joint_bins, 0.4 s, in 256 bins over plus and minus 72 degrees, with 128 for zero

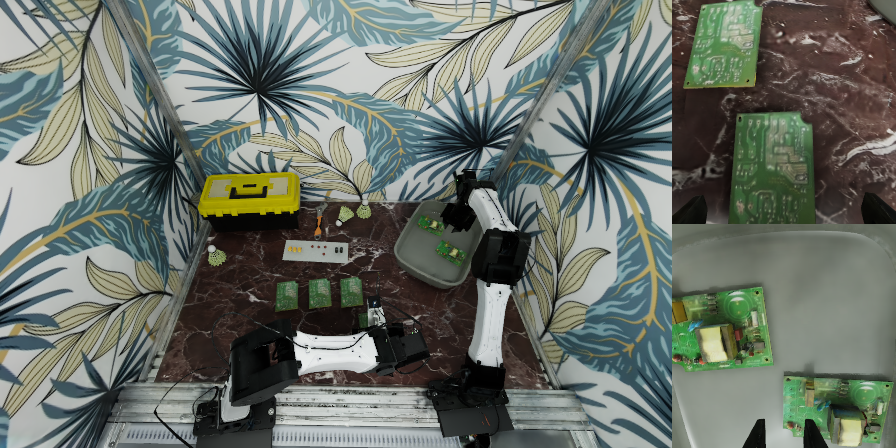R joints -12 138 129 -69 1 30, 506 -415 84, 18 -6 -98, -65 -75 -8, 23. L joints -81 111 75 -39 -38 -78, 164 -80 81, 62 -12 -78, -1 -99 14, 90. Camera -93 67 887, 63 -6 -78, -9 -100 1

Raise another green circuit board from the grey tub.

128 128 127 128 128 128 67 128 128 129 127 128 128 254
